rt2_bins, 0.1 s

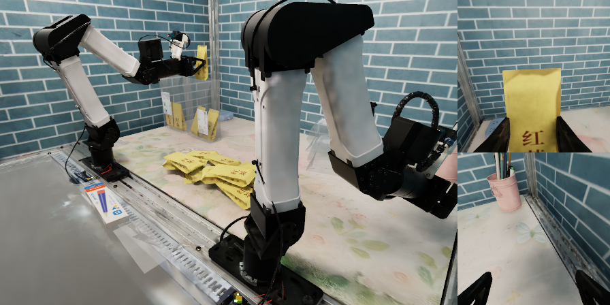R 347 -468 96, 89 -26 -37, -31 -95 -10, 92. L 407 305 301, 98 -14 12, -14 -99 -3, 50. Camera -292 -502 377, 67 63 -39, 68 -73 0

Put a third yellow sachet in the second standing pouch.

0 128 128 128 128 128 128 0 127 131 123 128 131 130 147
